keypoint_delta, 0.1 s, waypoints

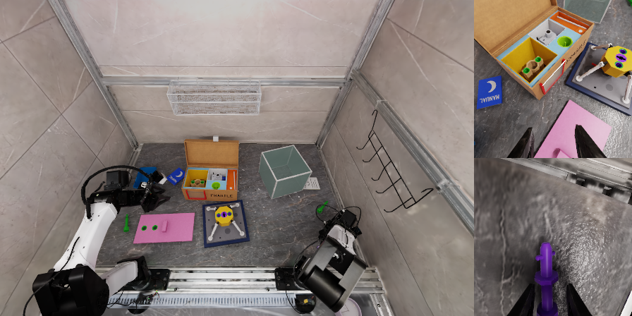R 414 887 260, 30 95 8, 28 -1 -96, 31. L -288 705 398, 60 65 47, 62 -1 -78, 40. Camera 905, 1 76 65, 100 -1 0

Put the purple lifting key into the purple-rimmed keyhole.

R501500502497499498496500507 L501501500501500496496500503
